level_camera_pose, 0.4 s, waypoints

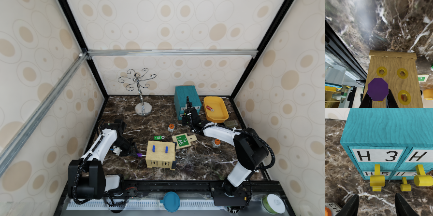R 174 755 560, -6 60 79, 100 -1 9, 50. L -147 763 299, 51 85 -14, 9 10 99, 17. Camera 883, 0 76 65, 100 -1 0
R544689390494560579600499509050 L463691325551585486509510599017

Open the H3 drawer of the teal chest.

R542693397494560580600499509050 L463691325551585486509510599000
